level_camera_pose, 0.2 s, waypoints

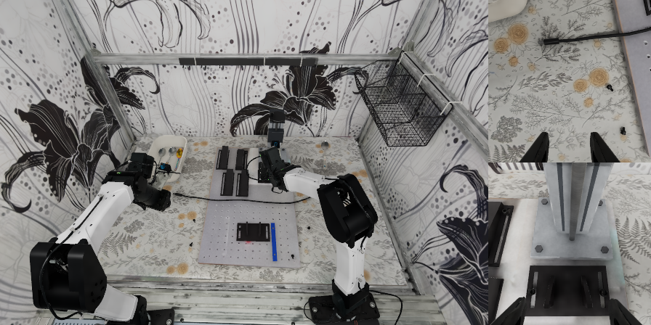R 105 770 627, 4 67 74, 100 0 -5, 69. L -292 723 442, 10 94 33, 95 1 -31, 38. Camera 869, -1 76 65, 100 2 0
R526692407504567574600500495069 L427681361510594533595501469038

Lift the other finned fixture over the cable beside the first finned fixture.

R522689395503573568600500496070
